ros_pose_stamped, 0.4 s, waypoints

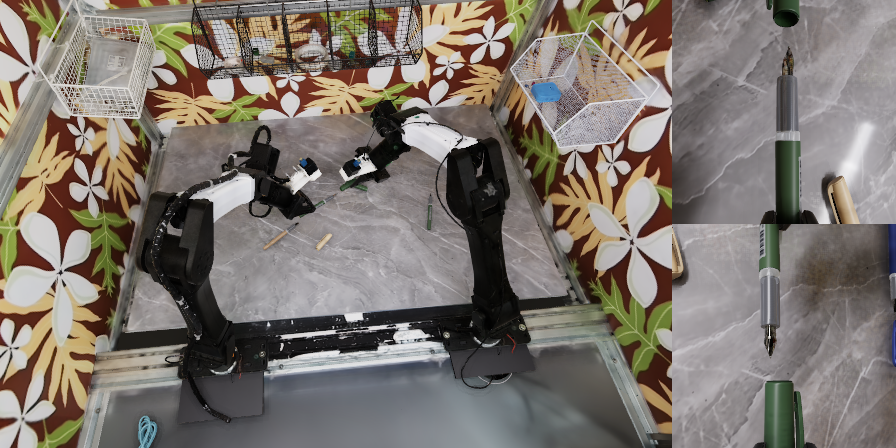R 414 -41 88, -8 66 -75, 84 45 31, 17. L 347 80 81, 11 -65 -75, -84 -47 28, 10. Camera -169 43 857, 51 -3 -86, -9 -100 -2
right_pose: {position: {x: 0.4139, y: -0.0413, z: 0.0877}, orientation: {x: -0.434, y: -0.827, z: -0.294, w: 0.202}}
right_gripper: {position: 0.0168}
left_pose: {position: {x: 0.3471, y: 0.0796, z: 0.0806}, orientation: {x: 0.830, y: -0.432, z: 0.214, w: 0.280}}
left_gripper: {position: 0.0096}

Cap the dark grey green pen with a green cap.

right_pose: {position: {x: 0.4135, y: -0.0426, z: 0.0810}, orientation: {x: -0.438, y: -0.827, z: -0.286, w: 0.206}}
right_gripper: {position: 0.0000}
left_gripper: {position: 0.0000}
